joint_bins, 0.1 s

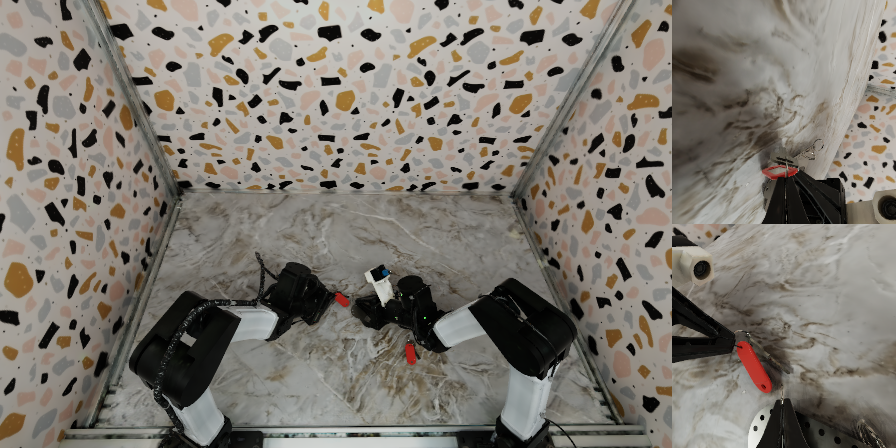R joints 34 111 36 43 -20 12, 329 -13 22, 48 73 -49, 66 -66 -34, 2. L joints -30 98 38 20 17 -83, 336 64 44, 50 -61 -61, 48 -40 78, 2. Camera -115 75 875, 64 -2 -77, -1 -100 2

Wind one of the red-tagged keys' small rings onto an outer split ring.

128 128 128 128 128 128 0 131 129 129 128 129 129 0
